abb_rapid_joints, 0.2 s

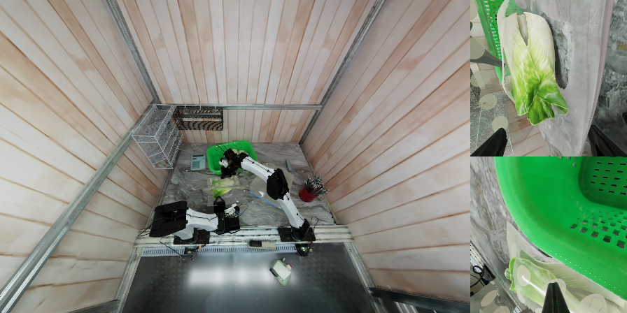R joints 44 139 126 -55 -30 26, 338 141 89, -11 59 -80, 37 -72 -58, 0. L joints -82 82 26 -31 -66 6, 178 152 61, 91 12 -41, -41 -1 -91, 77. Camera -128 64 886, 63 -2 -77, -2 -100 0
T_ROB_R: MoveAbsJ [44.4,138.5,126.3,-55.2,-29.6,25.9], vmax, fine, tool0;
T_ROB_R: g_MoveTo 0.0;
T_ROB_L: MoveAbsJ [-81.5,82.3,25.9,-30.9,-66.0,5.6], vmax, fine, tool0;
T_ROB_L: g_MoveTo 76.8;

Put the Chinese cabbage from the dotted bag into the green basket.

T_ROB_R: MoveAbsJ [44.7,139.5,126.1,-56.1,-28.9,25.9], vmax, fine, tool0;
T_ROB_L: MoveAbsJ [-80.4,84.1,23.1,-21.2,-69.7,9.8], vmax, fine, tool0;
T_ROB_L: g_MoveTo 77.7;
